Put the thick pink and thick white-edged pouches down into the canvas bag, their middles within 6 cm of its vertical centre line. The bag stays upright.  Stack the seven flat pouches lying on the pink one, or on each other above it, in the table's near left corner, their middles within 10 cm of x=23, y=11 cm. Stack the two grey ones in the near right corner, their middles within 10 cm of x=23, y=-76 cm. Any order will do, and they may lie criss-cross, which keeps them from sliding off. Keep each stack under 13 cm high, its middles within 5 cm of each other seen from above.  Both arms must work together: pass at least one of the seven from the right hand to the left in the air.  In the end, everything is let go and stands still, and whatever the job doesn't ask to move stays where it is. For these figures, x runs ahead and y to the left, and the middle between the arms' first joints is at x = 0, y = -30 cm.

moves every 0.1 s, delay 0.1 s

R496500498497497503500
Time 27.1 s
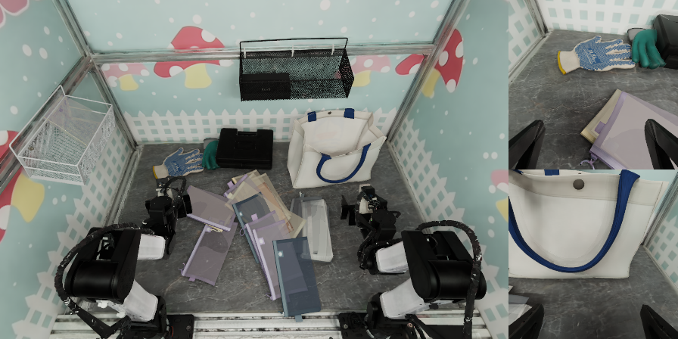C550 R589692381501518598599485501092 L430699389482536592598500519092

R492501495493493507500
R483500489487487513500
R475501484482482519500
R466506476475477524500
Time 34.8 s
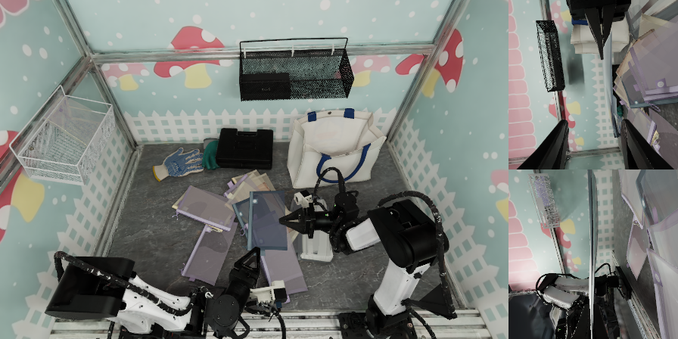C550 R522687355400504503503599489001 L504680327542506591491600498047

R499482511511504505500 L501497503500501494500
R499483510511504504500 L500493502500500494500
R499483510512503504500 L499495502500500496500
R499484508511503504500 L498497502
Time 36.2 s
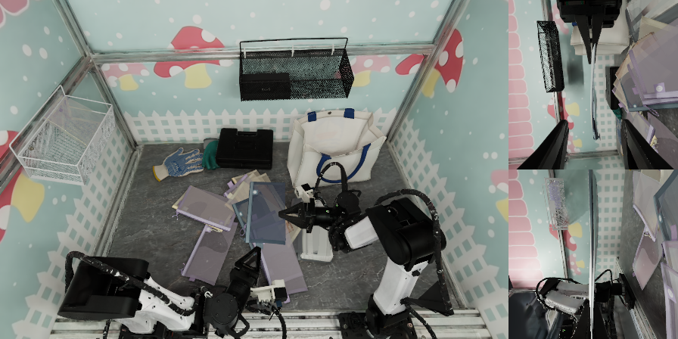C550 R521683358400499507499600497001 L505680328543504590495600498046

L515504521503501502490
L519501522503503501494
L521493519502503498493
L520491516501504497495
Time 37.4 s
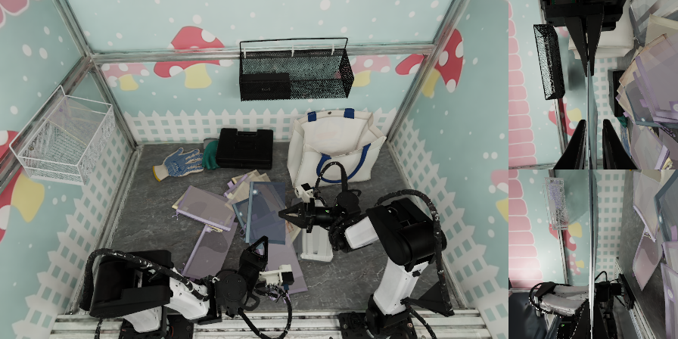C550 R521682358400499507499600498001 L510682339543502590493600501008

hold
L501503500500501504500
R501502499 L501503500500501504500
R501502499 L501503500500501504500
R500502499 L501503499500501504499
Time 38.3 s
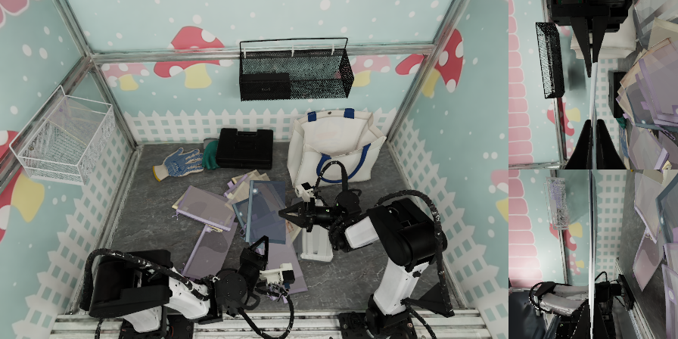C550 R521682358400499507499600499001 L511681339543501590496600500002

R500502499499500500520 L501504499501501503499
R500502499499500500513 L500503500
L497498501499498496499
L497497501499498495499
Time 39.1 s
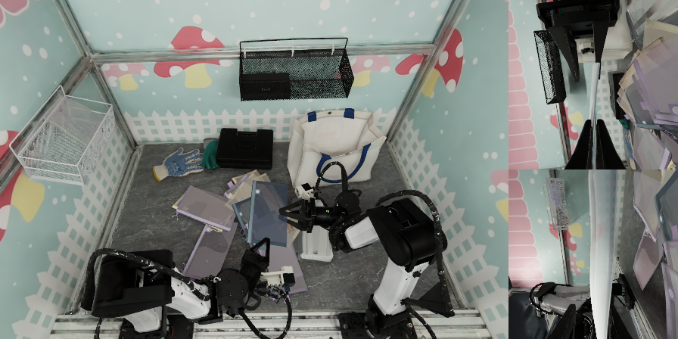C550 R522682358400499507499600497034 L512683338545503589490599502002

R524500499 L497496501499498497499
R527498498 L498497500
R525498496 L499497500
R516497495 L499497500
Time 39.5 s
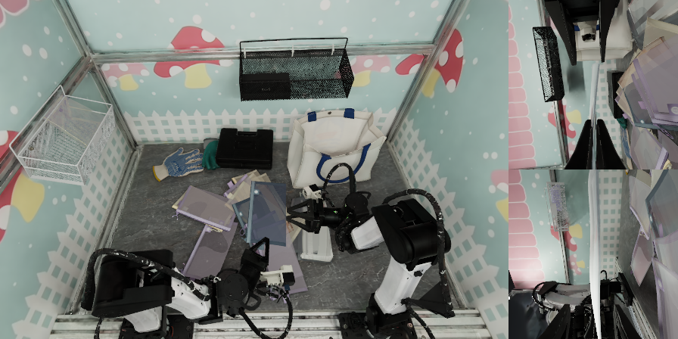C550 R529683358400499509499600496039 L511683339544503590492600500002

R509496496 L500497500
R504496497 L500497499
R503497498 L501498499
R503497500
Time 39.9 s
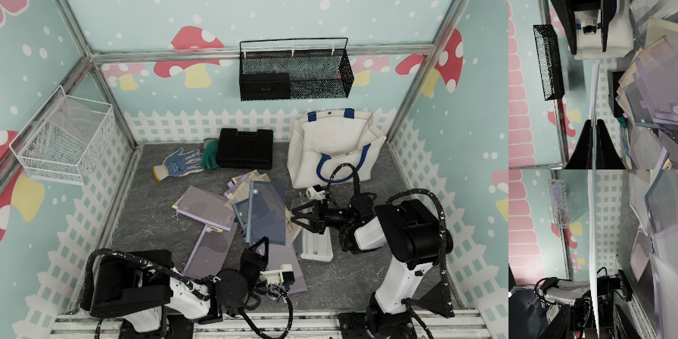C550 R531683357400499507499600497039 L511682339543503590493600500002

R503497500
R503497501
R502497500
R501498500
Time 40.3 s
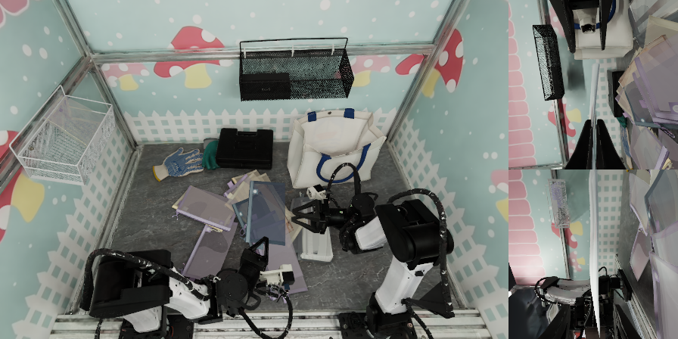C550 R531683357400499507499600497039 L511682339543503590492600500002

hold
hold
hold
R502500505497503497500 L493501507500496499499
R504499510494506495500 L485503514499491498499
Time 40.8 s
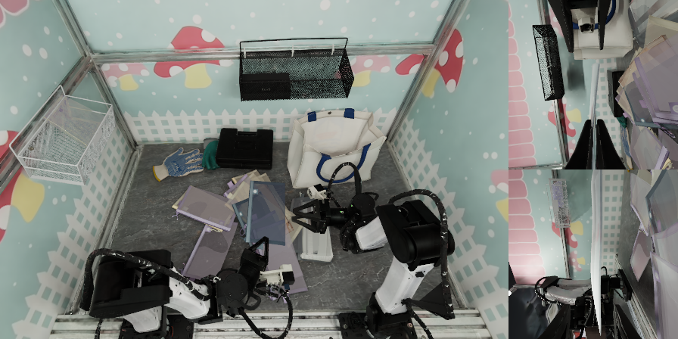C550 R532682357400499506499600497039 L511682339543503590492600500002

R506499515490509492500 L469507526498482497499
R507504520487510490500 L454511536497475496499
R510509523482513488505 L435517541495465496499
R512513523479514486505 L421523542493459496499
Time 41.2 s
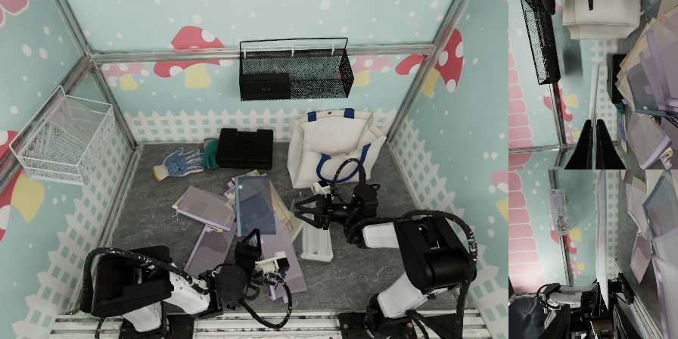C550 R534678360401505513504600493041 L502682347526503596496600498002

R517515522476516484506 L414527534492457497499
R520514521474517482500 L411526525492456497499
R528514519471520479505 L422522513494462497499
R533513516468521477500 L432520506494466498499
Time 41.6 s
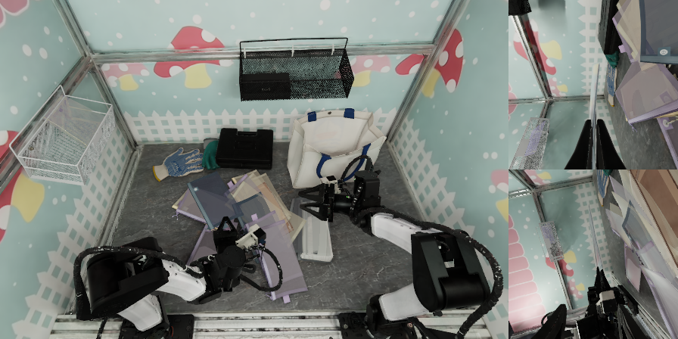C550 R539677368406521527514595473048 L477688359484510598505599491002

R540514510465523475506 L443520500495471499499
R545514504463524474505 L447518497495473500499
R550516494460525473507 L448518493495475501499
R554516487459525473500 L448517489494476502499
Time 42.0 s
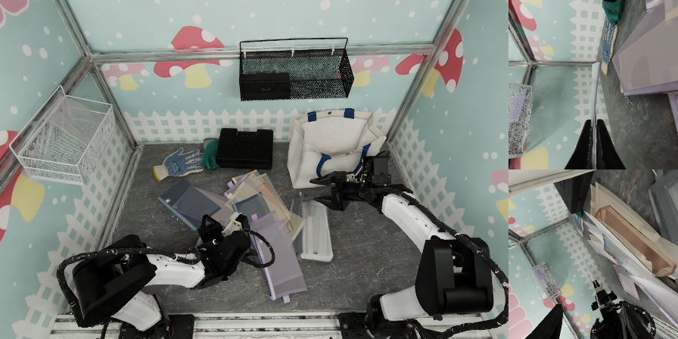C550 R550675375422549539522580444055 L462691362457516589515598489002

R557517479458526473506 L447517485494475503499
R559519473456527473500 L445518482493474504499
R560519465455527474506 L439519476492470504499
R561516460455527474500 L433519470491468503499
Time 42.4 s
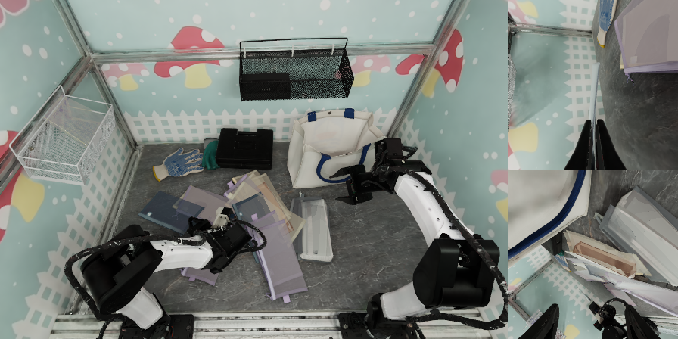C550 R566673374448577537520553418063 L449695362437522574522597490002

R555514457459525476505 L435520464491466502499
R548511456462522479500 L438521459490466502499
R537509458468518483500 L457522466492476503499
R531507463473515486500 L473521474493486503499
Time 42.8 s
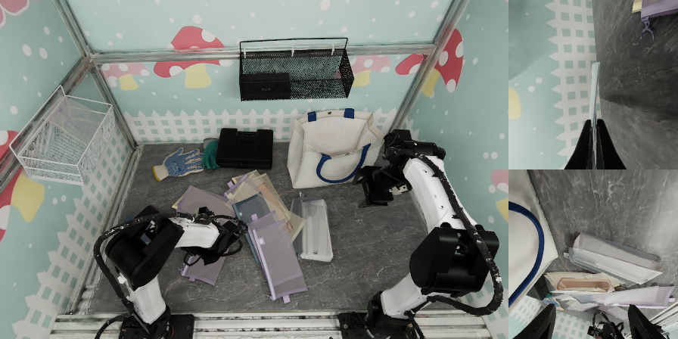C550 R582674367473594520506522403068 L432702355417528548528596494002

R520506471480510490500 L486515483494494504499
R512505479485506494500 L490512487494497505499
R506504486489503496500 L490510488494498505499
R504503489491502497500 L490510489493498506499
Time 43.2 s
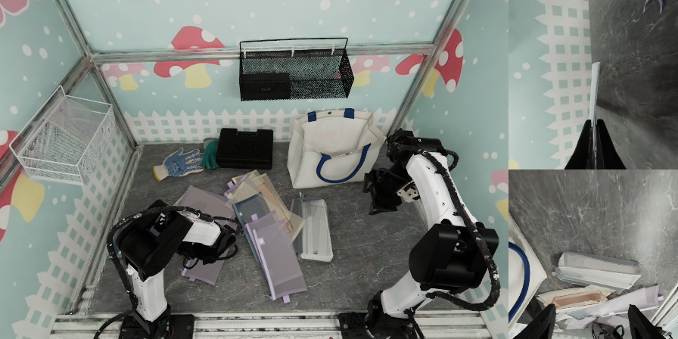C550 R587675362483598510498510400068 L429706352414529542530595496002

R503503491492501498500 L491509489493498505499
R502503491492501498500 L491508489493499505499
R501503493493501499500 L491507489493498504514
R500502494495501499500 L491507489493498504509
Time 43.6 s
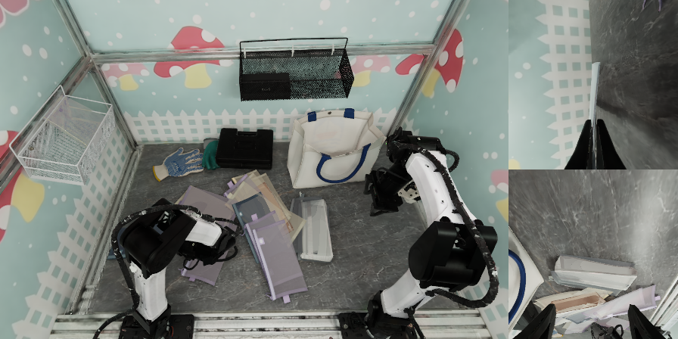C550 R588675361485599505497504400068 L429707352414528542529596496005

R500500496 L490508489491499499512
R499500498 L489509488488500494500
L491513490487500489510
L496515496488501486507
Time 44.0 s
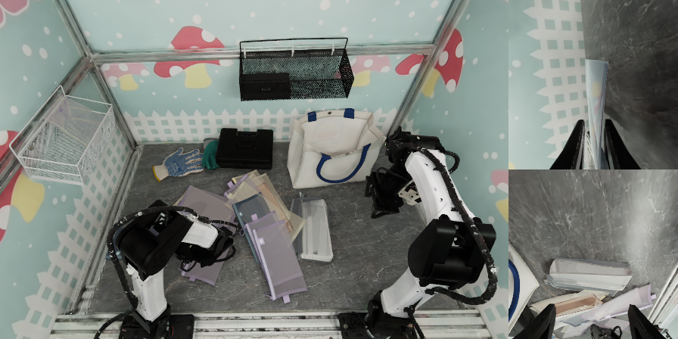C550 R588675360485599502496502400068 L427710350414534539534594493018

L498521498487502485511
L498525496485503485508
L505516494488503489500
L512507493492503494500
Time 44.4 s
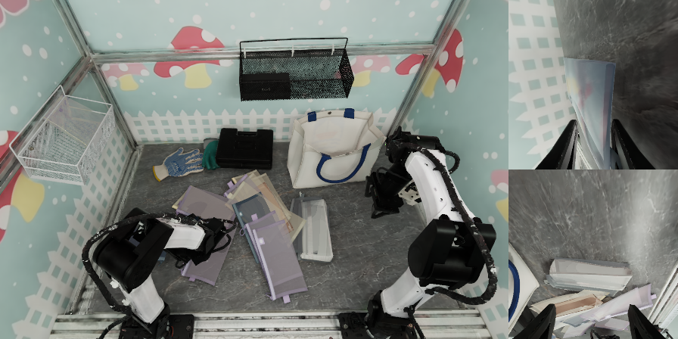C550 R588675360485599502496502400068 L426715350422551535550586486030

L522496487494503499500
L529488483495502501500
L519489484496500502500
L503495483495497504500
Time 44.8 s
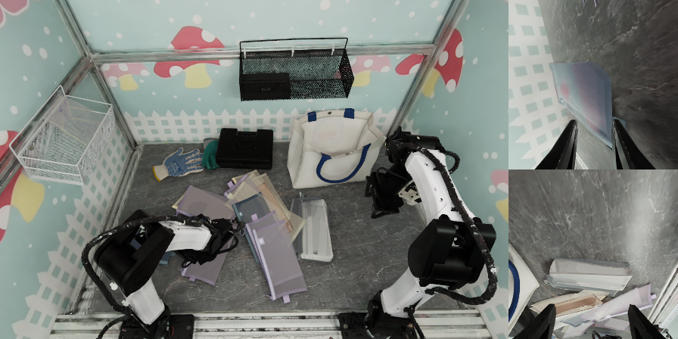C550 R588675360485599502496502400068 L436714350427557538555582482030

L491498484494496505500
L491499488494498505500
L493499492495499505500
L494499493495500505500
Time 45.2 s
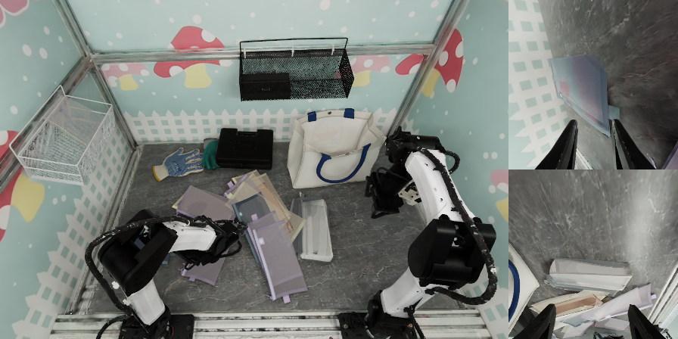C550 R588675360485599502496502400068 L436713347426557536555582482030

L495499494496500504500
L497499497497500503500
L498499499
hold
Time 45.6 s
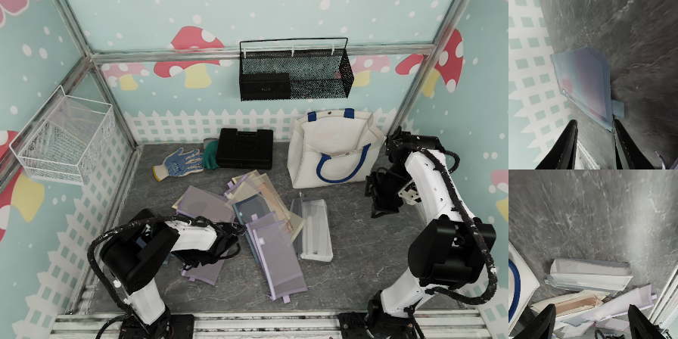C550 R588675360485599503496502400068 L435713345424556533552583480030

hold
hold
hold
L503496511502508500500
L505493521503516501500
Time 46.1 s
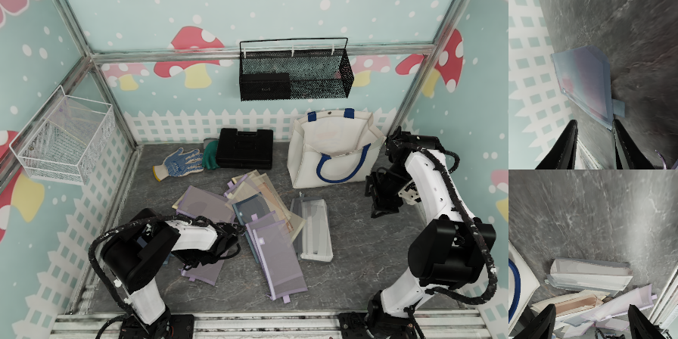C550 R588675360485599503496502400068 L435713345424556533552583479030

L509488532506524502500
L513484539508530503500
L518484543509533504500
L523484544509534504500
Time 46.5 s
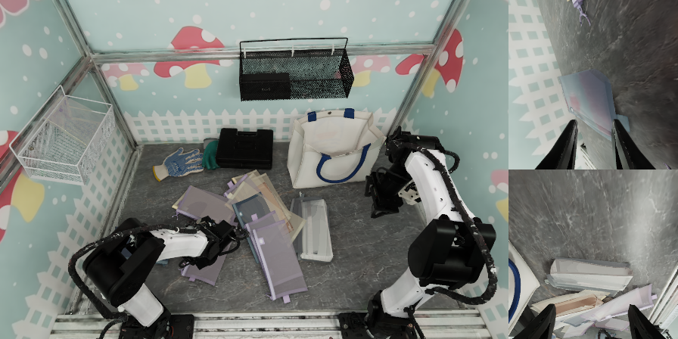C550 R588675360485599503496502400068 L437711352433555550546584469030

L529483545510535504500
L534481545512536503500
L544480544513541502500
L552478543514545500500
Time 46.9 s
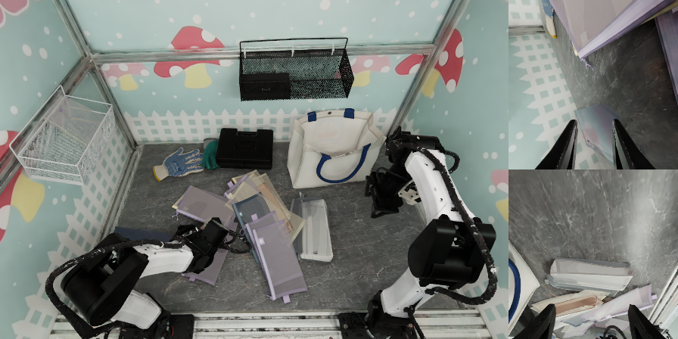C550 R588675360485599503496502400068 L442711361450550571528586459030

L561473539516550499500
L568469534518553498500
L572469523518555499500
L574468513519556499500
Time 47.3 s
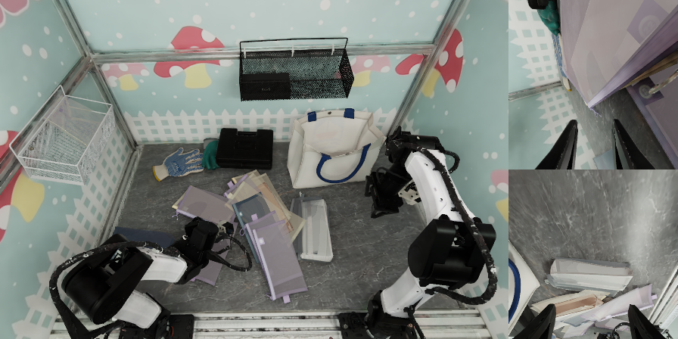C550 R588675360485599503496502400068 L456711368485547587507588454030

L574466501520557498500
L573466491520558498500
L569466478520558498500
L566467468519558498500
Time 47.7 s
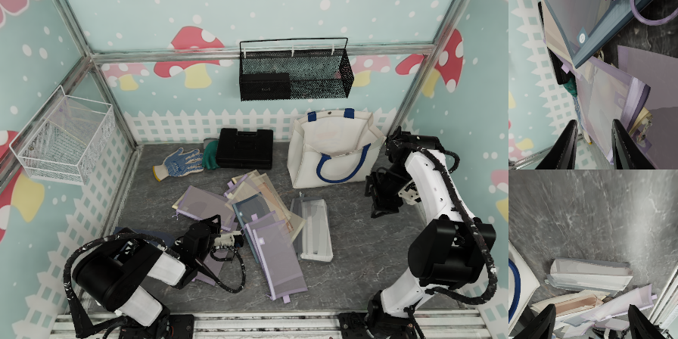C550 R588675360485599503496502400068 L473709368530540586485591462030

L560472456519558498500
L554476447518558498500
L547485444517555498500
L542492443517552498500
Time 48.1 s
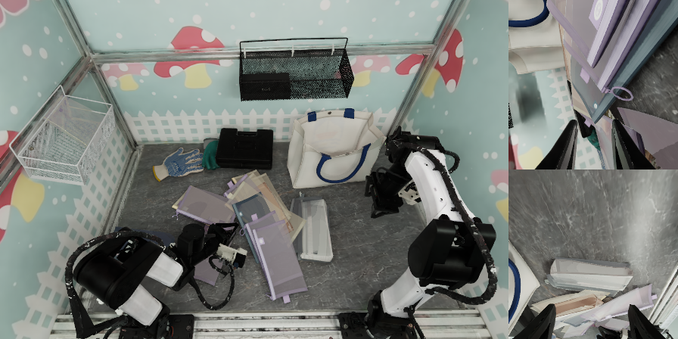C550 R588675360485599503496502400068 L489706358569534564470594482030

L533500459514538497500
L526501475513525495500
L518492487512515494500
L514480495513510493500
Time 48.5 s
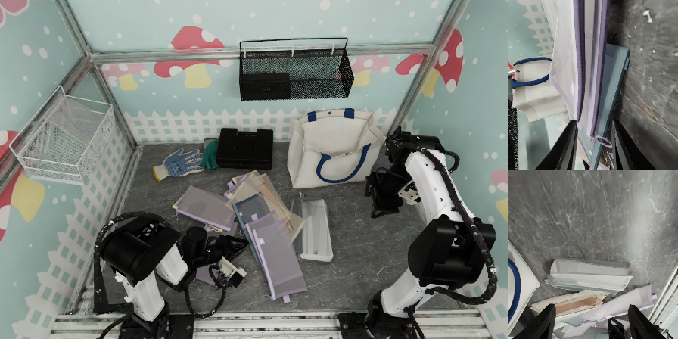C550 R588675360485599503496502400068 L496715347585537538463593493030

L511471498514507492500
L510474498512506492500
L508477497510506493500
L507480496509506494500
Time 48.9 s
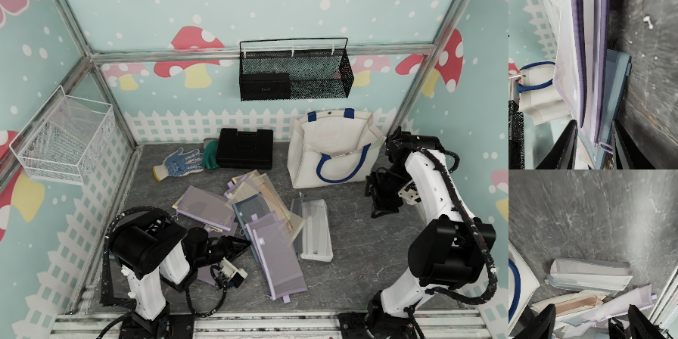C550 R588675360485599503496502400068 L498713347587532538466594499030

L506484496507505495500
L504488497506503497500
L502492498504502498500
L500496499
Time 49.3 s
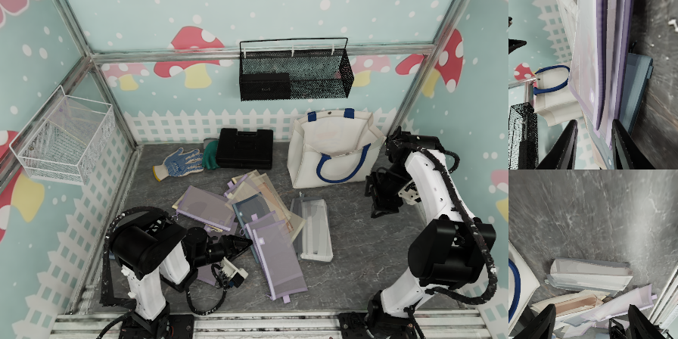C550 R588675360485599503496502400068 L499709347590526536470595506030

hold
hold
hold
L499501501
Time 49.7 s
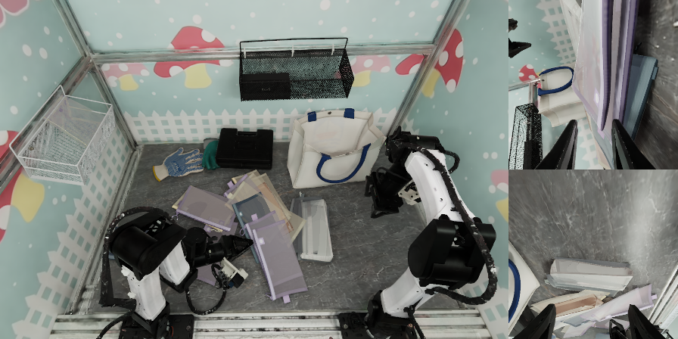C550 R588675360485599503496502400068 L500708346590525535471595508030

L499501501
L499502501
L499502501
L499502500
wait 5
L502504500499498500500
L504506500499497501500
L512507504499497500500
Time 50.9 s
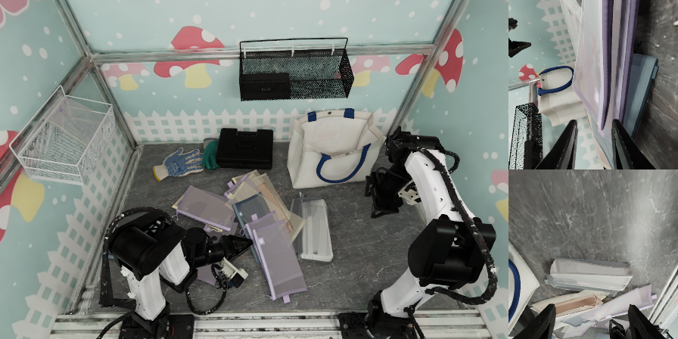C550 R588675360485599503496502400068 L500708346590525536470595508030

L520507509
L523504513
L522499516501497498500
L514497512501497498500
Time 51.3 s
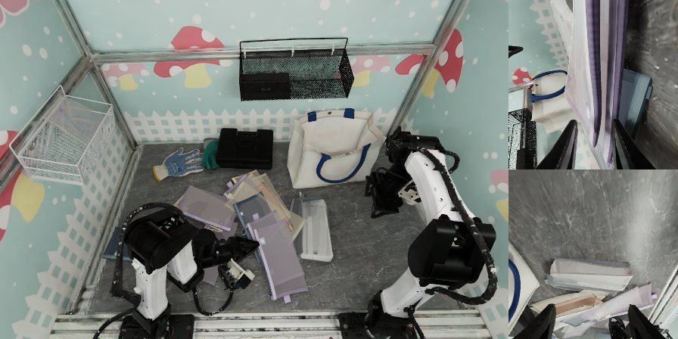C550 R588675360485599503496502400068 L505711347589527535468595506030

L508498509
L504501506
L503501505
L503498504
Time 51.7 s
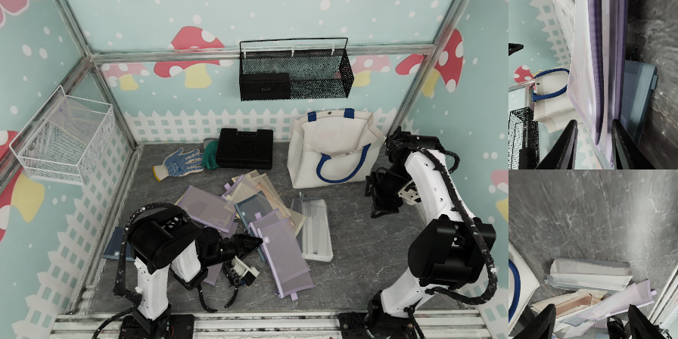C550 R588675360485599503496502400068 L507711349589526537469595507030

L503495503498499497500
L504490504498499495489
L504485505498499492489
L506481506498498490484
